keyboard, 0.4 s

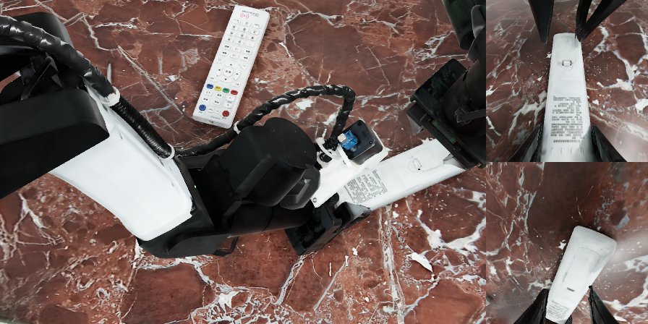R 215 640 390, -11 98 18, 68 20 -71, 42. L 119 681 345, 75 56 35, 42 1 -91, 49. Camera 700, 0 87 49, 100 0 0

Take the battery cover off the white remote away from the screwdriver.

R> a7 f1 w1 k7 e14 x1 L> x43
